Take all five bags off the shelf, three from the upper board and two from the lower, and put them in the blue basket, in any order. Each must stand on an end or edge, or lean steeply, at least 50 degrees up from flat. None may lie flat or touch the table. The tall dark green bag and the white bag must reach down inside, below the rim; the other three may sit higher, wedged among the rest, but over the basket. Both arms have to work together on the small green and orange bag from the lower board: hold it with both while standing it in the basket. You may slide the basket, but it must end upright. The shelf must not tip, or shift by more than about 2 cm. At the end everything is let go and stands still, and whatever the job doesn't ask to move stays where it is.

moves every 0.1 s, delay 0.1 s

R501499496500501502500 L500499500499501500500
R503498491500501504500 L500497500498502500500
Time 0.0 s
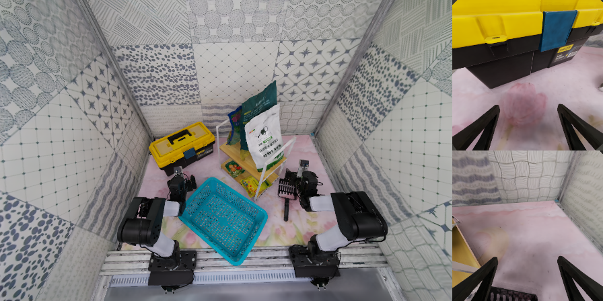C550 R587700381510538592599499489091 L432707373485546588598497518092

R502495480500503510500 L499494500495506501500
R502489472501504515500 L498488501493509501500
R490486468502505520491 L500482501491512502500
R480489466502505523491 L505483497487516502500
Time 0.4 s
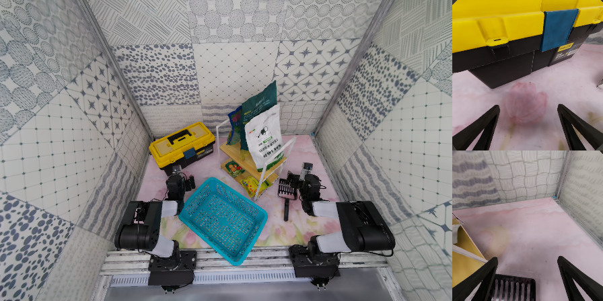C550 R588697374510538592598510485088 L430703373489549586599498514092

R481497474499504519495 L507492493487514502500
R477501475497504520489 L510497487485515502490
R477501476497506520489 L512500483483516502490
R476501476497506518494 L511497484485515502495
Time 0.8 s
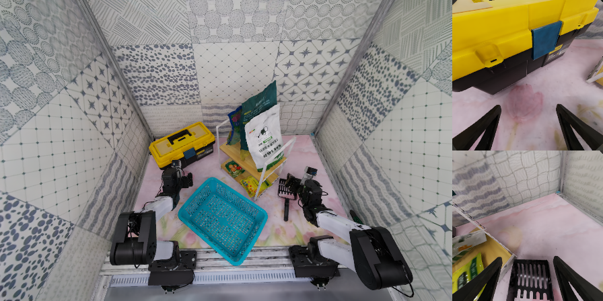C550 R578693366502538592594530486073 L432700372499559581600500501083

R477499475497507519489 L512491484486515502492
R478500475497509520489 L515492480485516502492
R480500476497508518494 L514493480486515501495
R481499475497509518490 L515491478486516501492
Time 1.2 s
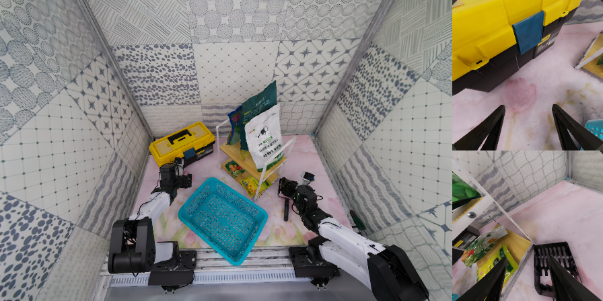C550 R567690358494538592586548486062 L436696369509568573599501488075

R481498475497510519490 L516491475485516501492
R483497477498509518495 L515491477487515501500
R483492478498510519500 L516490476487516501492
R483488478499510520500 L518490474486517501492
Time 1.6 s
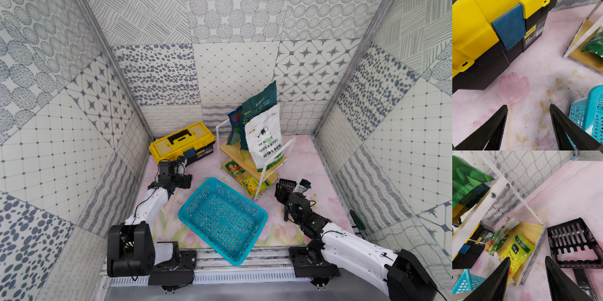C550 R558691350489540591576562481052 L439693365517576563597499475064

R482485480500510518500 L517490475487516501495
R483483480501510519500 L519492474486517501495
R485483480501511519500 L518496472485517501495
R486483481501510518500 L517498473485516501500
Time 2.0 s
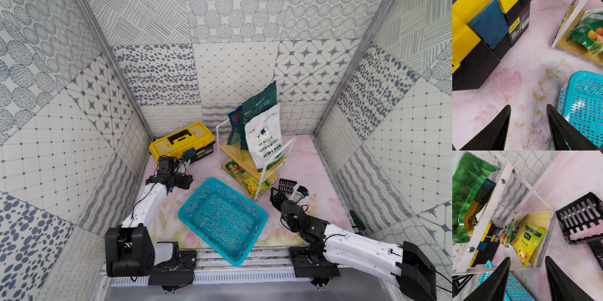C550 R548687341482539590563575480052 L443689360523582552593498462056

R496486489501510513500 L513501479488512500500
R505490498501510508500 L514503477487513500500
R509494502501508503500 L515503476487514500500
R507494502502506501500 L517501477487514500500
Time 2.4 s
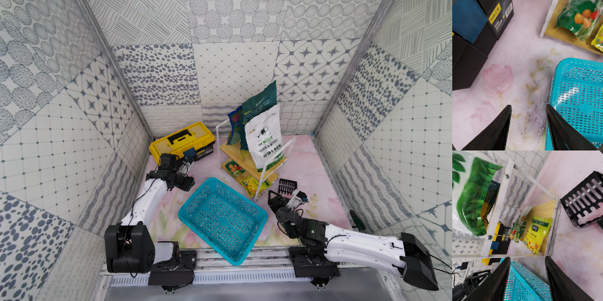C550 R546685338482538591553582477052 L446689355527588540588494453055

R505493502502505500500 L515502479488513500500
R505493502502504499500 L513503480489511500500
R503494502501503499500 L510504482490510499500
R502496501 L510503483491509499500
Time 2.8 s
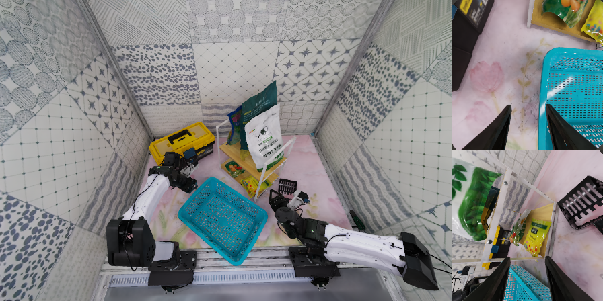C550 R547684339486536592552582476052 L450690352530591529583491445055

R501498500 L510502485492509499500
L510502486493509499500
L509501488494507499500
L507500490495505499500
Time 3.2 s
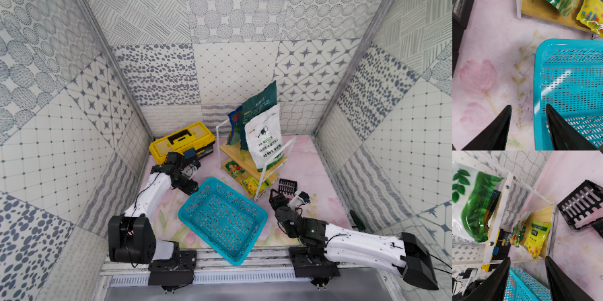C550 R548683339487536592552582475052 L451692349531592523579489440055

L506498492496504498500
L504498494496503498500
L504498494497502498500
L504498495497502498500
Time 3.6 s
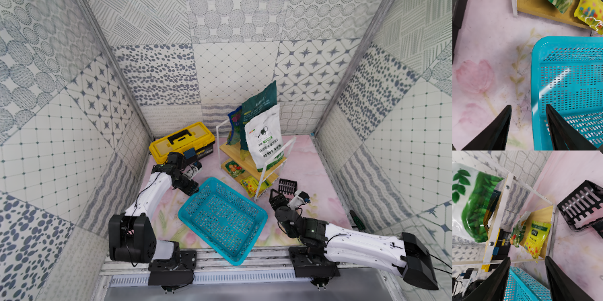C550 R548683339487536592552582475052 L452692349531593522578488439055

L504498494497502498500
L503498495497502498500
L503499497
L502500498
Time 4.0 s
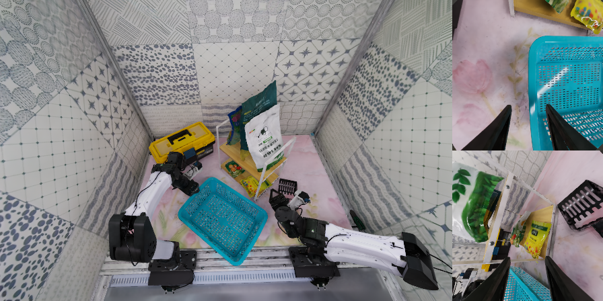C550 R548683339487536592552582475052 L453691348533592520577486438055

hold
hold
hold
hold
